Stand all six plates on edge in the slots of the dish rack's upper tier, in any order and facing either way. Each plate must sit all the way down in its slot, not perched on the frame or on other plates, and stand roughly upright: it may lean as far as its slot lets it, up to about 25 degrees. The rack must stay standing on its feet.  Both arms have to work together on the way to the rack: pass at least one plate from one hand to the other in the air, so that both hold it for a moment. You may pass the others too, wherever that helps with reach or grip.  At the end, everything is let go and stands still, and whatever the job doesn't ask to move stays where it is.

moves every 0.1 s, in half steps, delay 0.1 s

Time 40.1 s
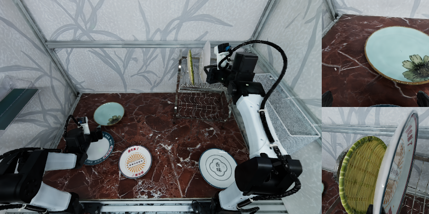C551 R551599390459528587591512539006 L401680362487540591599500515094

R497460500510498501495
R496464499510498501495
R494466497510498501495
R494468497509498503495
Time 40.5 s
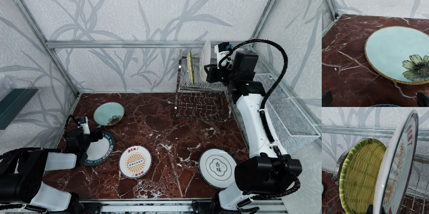C551 R551597391459527587591512539006 L401680362487540591599500515094

R497474497507500501495
R499482499
R499490499
R499496499
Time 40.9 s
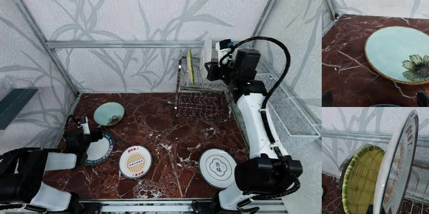C551 R551594391459524588591511539006 L401680362487540591599500515094

hold
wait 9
R494500494501496501495
R490500490504494501495
R488502489504494501495
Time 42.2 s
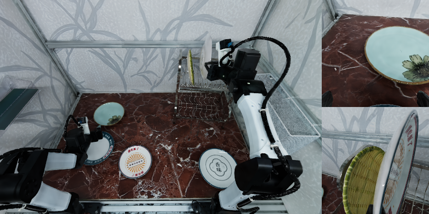C551 R551593391458523588591511540006 L401680362487540591599500515094

R491506489
R493508487
R496504487
R496502487
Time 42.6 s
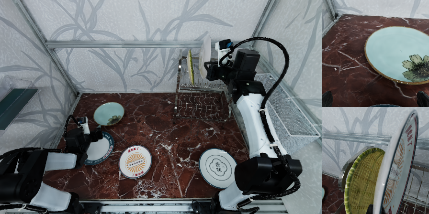C551 R550594391457522588590510541006 L401680362487540591599500515094

R496504487
R496504487
R496504487
R497502492
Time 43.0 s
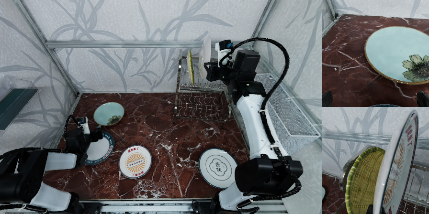C551 R550594390457522588590511542006 L401680362487540591599500515094

R499502496
hold
R500506503
R501506501
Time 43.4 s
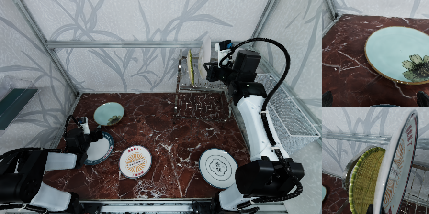C551 R550594389457522587590511542006 L401680362487540591599500515094

R501504501
hold
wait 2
R500506497
R500510494
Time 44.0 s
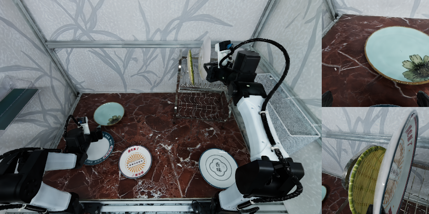C551 R550594389457522587590511542006 L401680362487540591599500515094

R501514490
R501508490
R501502493
R501500496
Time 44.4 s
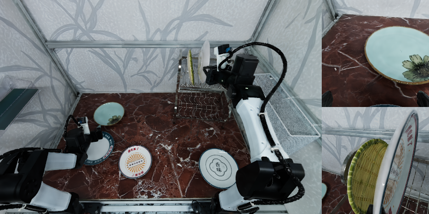C551 R549598388456524587590512542006 L401680362487540591599500515094

R501504499
R501504499
R501506499
R501506499
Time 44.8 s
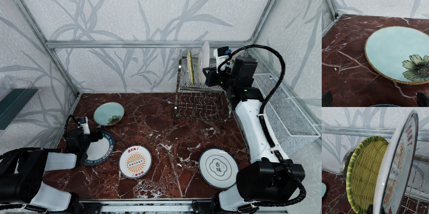C551 R549600388456523587590512542006 L401680362487540591599500515094

R503508497
R503508497
R503508500
R503502500
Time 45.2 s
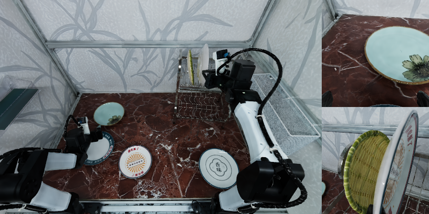C551 R549603388457523587590511542006 L401680362487540591599500515094

R504506499
R503508497
R503514497
R504518499
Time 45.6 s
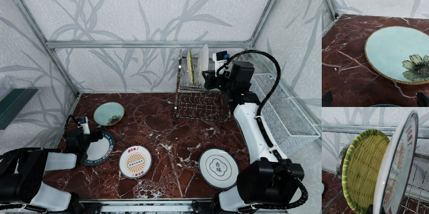C551 R549603388457521588590510542006 L401680362487540591599500515094

R504522499
R503524500
R504528499494500500495
R504532499492500500495
